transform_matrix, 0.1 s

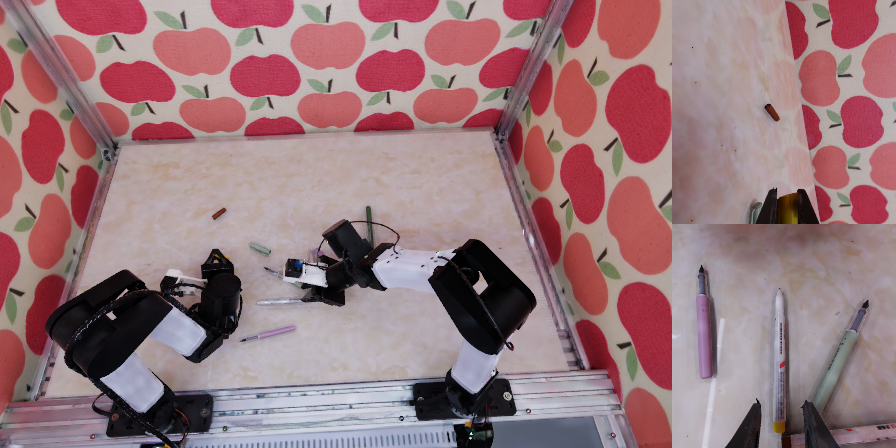R 234 9 45, 1 70 -72, 100 -2 -1, 28. L 321 215 76, 94 24 -23, 28 -17 95, 13. Camera -137 -44 913, 53 -2 -84, -5 -100 -1
right matrix: 0.022 1.000 0.011 0.234 0.718 -0.023 0.695 0.009 0.695 -0.008 -0.719 0.045; gripper: 0.028
left matrix: -0.188 0.277 0.942 0.321 0.955 -0.171 0.241 0.215 0.228 0.946 -0.233 0.076; gripper: 0.013

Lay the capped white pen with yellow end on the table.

right matrix: 0.019 1.000 0.008 0.234 0.718 -0.019 0.696 0.017 0.696 -0.007 -0.718 0.045; gripper: 0.026
left gripper: 0.000
